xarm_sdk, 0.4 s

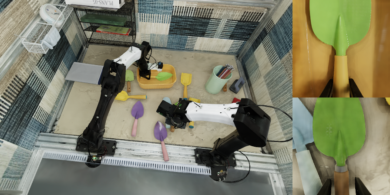R 166 -98 26, 29 -8 -95, -23 -97 1, 36. L 470 74 17, 0 -33 -94, -99 -11 4, 23. Camera -182 46 845, 51 3 -86, 9 -100 2
right.set_servo_cartesian([165.8, -98.1, 26.1, 179.1, -17.6, -13.1])
right.set_gripper_position(335)
left.set_servo_cartesian([469.7, 73.8, 17.4, 177.6, -19.3, -83.0])
left.set_gripper_position(215)

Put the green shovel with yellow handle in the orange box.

right.set_servo_cartesian([166.1, -100.4, 21.0, 179.6, -17.5, -13.0])
right.set_gripper_position(332)
left.set_servo_cartesian([471.4, 75.1, 19.5, 178.8, -18.8, -83.4])
left.set_gripper_position(0)
